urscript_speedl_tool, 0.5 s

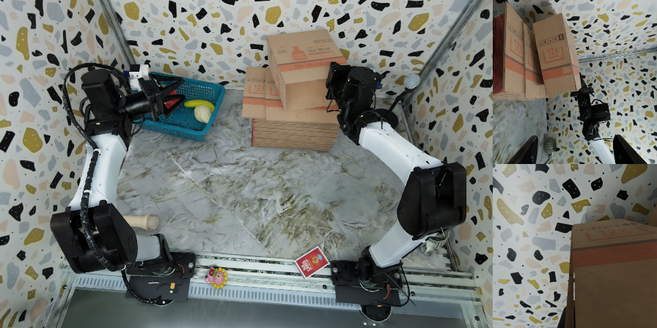R 265 526 660, -5 6 100, 3 100 -6, 2. L -171 493 521, 83 7 55, 15 -99 -9, 59. Camera 859, 1 86 52, 100 -1 0

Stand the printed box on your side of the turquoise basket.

speedl(in_tool([-0.042, -0.073, -0.049, 0.00, -0.39, 0.00]), a=5) # right
rq_move(255) # right
speedl(in_tool([-0.004, 0.014, 0.002, -0.03, -0.03, -0.09]), a=5) # left
rq_move(90) # left
